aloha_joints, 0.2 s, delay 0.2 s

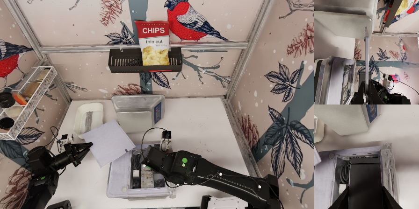R joints 69 66 66 -62 33 62, 186 -101 230, 64 16 -75, 1 -98 -21, 45. L joints 16 47 18 17 70 -80, 251 211 221, 59 -81 -9, 6 -6 100, 4. Camera -125 -85 900, 67 -1 -74, -3 -100 -1
[0.287, 0.819, 0.312, 0.304, 1.226, -1.391, 0.04, 1.196, 1.144, 1.149, -1.078, 0.569, 1.080, 0.50]

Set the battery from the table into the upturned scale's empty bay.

[0.287, 0.819, 0.312, 0.304, 1.226, -1.391, 0.00, 1.191, 1.128, 0.988, -0.937, 0.563, 1.069, 0.00]
